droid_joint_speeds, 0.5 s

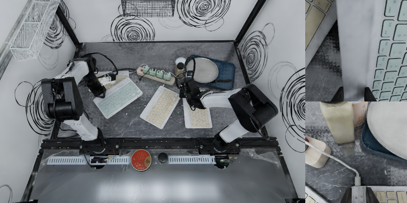R joints 32 89 32 11 24 26, 331 -165 46, 74 0 -67, -1 -100 -1, 21. L joints 2 96 67 -62 7 56, 275 317 72, -6 -8 -99, -77 -62 10, 26. Camera -168 28 854, 45 0 -89, -1 -100 -1

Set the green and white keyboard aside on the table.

[0.00, 0.00, 0.00, 0.00, 0.00, 0.00, 0.77, 0.51, 0.33, 0.39, 0.03, -0.13, 1.32, 0.85]
